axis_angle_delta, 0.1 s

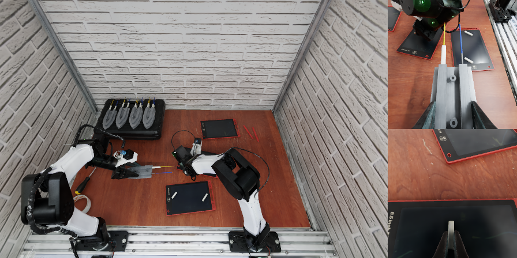R 388 -85 28, 70 -24 -67, -26 -96 6, 5. L 248 187 148, 1 -81 -59, -100 -4 3, 42. Camera -134 -58 910, 63 0 -78, 0 -100 1

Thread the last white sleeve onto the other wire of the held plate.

right position: 0.4 1.0 4.2; rotation: 0.11 -0.07 0.99 14.6; gripper: 0.0
left position: 0.9 -0.3 0.7; rotation: -0.37 -0.42 0.83 2.5; gripper: 0.0
